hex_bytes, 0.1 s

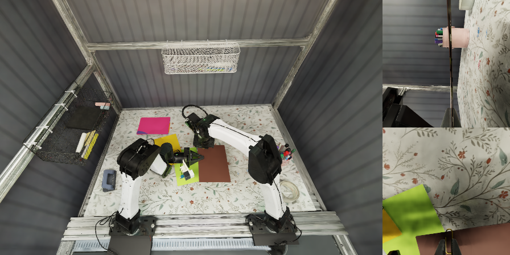R 45 714 433, 2 98 22, 99 1 -15, 8. L 30 723 367, 100 3 1, -3 100 -6, 0. Camera 821, -2 79 62, 100 3 0

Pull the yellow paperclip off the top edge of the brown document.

8027FA7F78118067FEFFF800800800800800800FFF
